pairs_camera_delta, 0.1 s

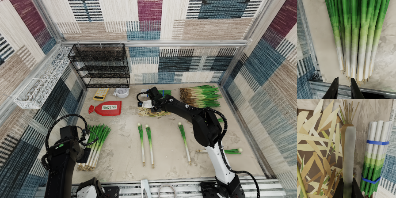R 37 36 915, -13 5 99, -1 -100 4, 13. L -342 286 660, -25 46 85, 96 24 15, 21. Camera 798, -1 -63 -78

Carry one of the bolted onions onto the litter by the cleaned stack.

R: position x=-14 y=-36 z=+21 rotation rx=+2.5 ry=+1.0 rz=+0.5 grip=-2 | L: grip=+1
